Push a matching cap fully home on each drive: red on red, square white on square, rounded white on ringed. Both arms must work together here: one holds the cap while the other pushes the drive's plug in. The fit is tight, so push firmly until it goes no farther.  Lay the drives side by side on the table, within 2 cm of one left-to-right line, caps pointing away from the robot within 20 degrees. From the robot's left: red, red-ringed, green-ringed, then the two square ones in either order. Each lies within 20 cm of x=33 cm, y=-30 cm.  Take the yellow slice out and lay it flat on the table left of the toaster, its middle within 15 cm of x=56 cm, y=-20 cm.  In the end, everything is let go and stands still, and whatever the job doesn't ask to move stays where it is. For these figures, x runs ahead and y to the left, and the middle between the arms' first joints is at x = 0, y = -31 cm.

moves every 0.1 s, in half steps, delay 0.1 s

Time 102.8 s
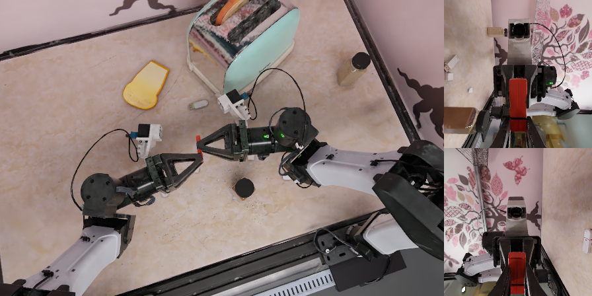C577 R486643284400501491502600497016 L489643278591502541502400501016

R499502483500492500490 L497496510
R499502483500492500490 L497496510
R497504470498488499490 L488496519503490499490
R495506456498482499490 L478494529503484499490
R496510413496464499490 L457486558505468497490
R498514367494444498490 L434480584507454498490
R502518339493432496490 L418474600508444496490
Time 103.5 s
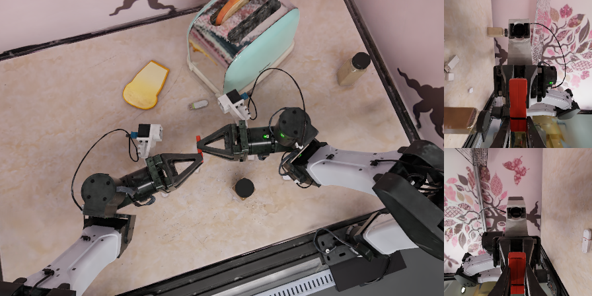C577 R486644284400502491502600498016 L489643278591502541502400501016

R507520311493420496490 L400468618509432497490
R513524292493410496490 L390464629509426497490
R521526274494398494490 L380462643508420496490
R524524258487394494490 L365454649514410494490
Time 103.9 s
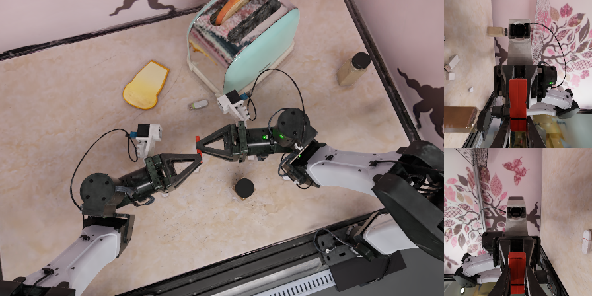C577 R486644284400502492502600498016 L488643278592502540502400501016

R525520241483392495490 L353448655519398493490
R537520229481380494490 L348444664521398494490
R546518219483368495490 L345442674521400492490
R543528216488370492490 L339448672513394493490
